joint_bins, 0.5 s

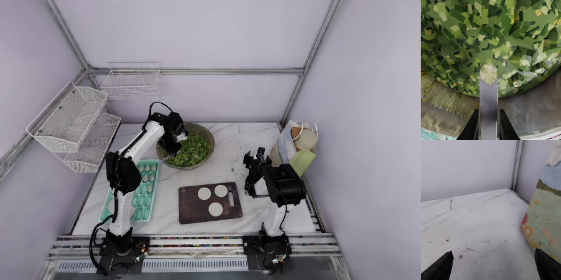R joints 6 105 24 68 25 4, 412 -328 83, 92 -33 -19, -33 -94 2, 93. L joints -24 125 123 -86 -1 16, 392 127 135, 4 -1 -100, -64 -77 -2, 19. Camera -131 -60 876, 64 -1 -77, -1 -100 0

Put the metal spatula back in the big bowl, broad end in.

128 128 128 128 128 128 255 128 139 133 126 125 129 41
